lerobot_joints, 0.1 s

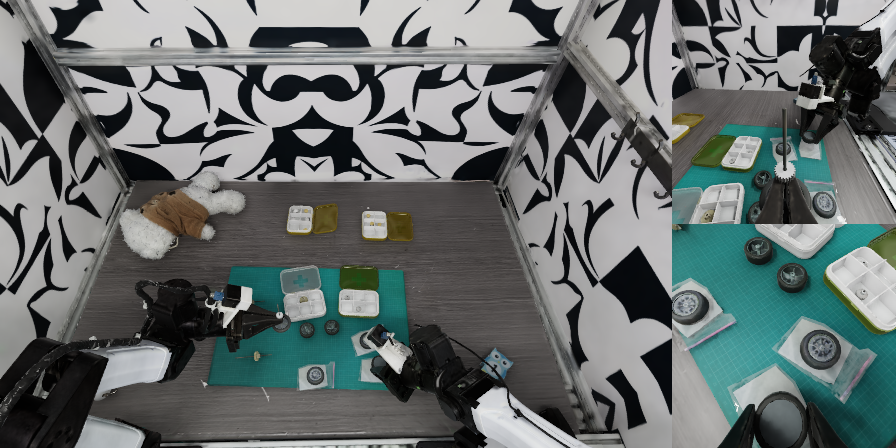R joints 31 49 11 -11 -15 -15, 178 -148 43, 42 54 -73, 79 -62 0, 34. L joints -17 84 20 56 66 8, 227 66 167, 7 -99 -8, -100 -7 1, 1. Camera -109 -33 892, 62 -3 -79, -2 -100 2
{"right_j1.pos": 30.8, "right_j2.pos": 48.9, "right_j3.pos": 10.9, "right_j4.pos": -10.5, "right_j5.pos": -15.0, "right_j6.pos": -15.1, "right_grip.pos": 38, "left_j1.pos": -16.6, "left_j2.pos": 83.8, "left_j3.pos": 20.1, "left_j4.pos": 56.1, "left_j5.pos": 66.4, "left_j6.pos": 8.0, "left_grip.pos": 1}

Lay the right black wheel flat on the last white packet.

{"right_j1.pos": 30.4, "right_j2.pos": 53.4, "right_j3.pos": 6.0, "right_j4.pos": 0.3, "right_j5.pos": -16.6, "right_j6.pos": -16.7, "right_grip.pos": 30, "left_j1.pos": -16.6, "left_j2.pos": 83.8, "left_j3.pos": 20.1, "left_j4.pos": 56.1, "left_j5.pos": 66.4, "left_j6.pos": 8.0, "left_grip.pos": 0}
